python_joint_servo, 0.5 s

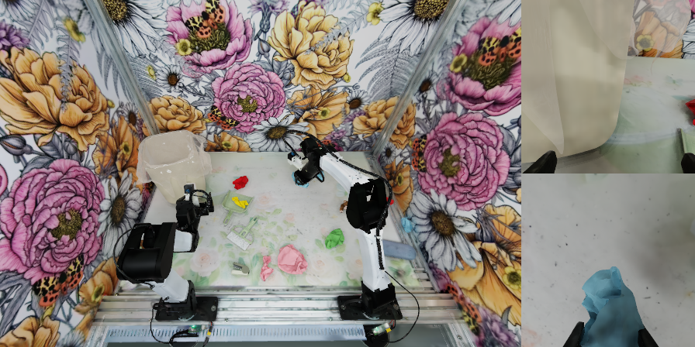R joints 18 131 116 -58 -6 -19, 488 -123 95, 25 20 -95, 62 -78 0, 37. L joints 2 92 20 56 -2 -2, 395 319 113, 96 6 -27, 6 -100 2, 94. Camera -128 56 880, 64 0 -77, 0 -100 -1
right.servo_j([0.318, 2.285, 2.033, -1.004, -0.106, -0.332])
right.gripper.move(0.037)
left.servo_j([0.035, 1.598, 0.347, 0.982, -0.033, -0.037])
left.gripper.move(0.094)

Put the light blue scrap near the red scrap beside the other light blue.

right.servo_j([0.160, 2.324, 2.171, -1.089, -0.135, -0.440])
right.gripper.move(0.000)
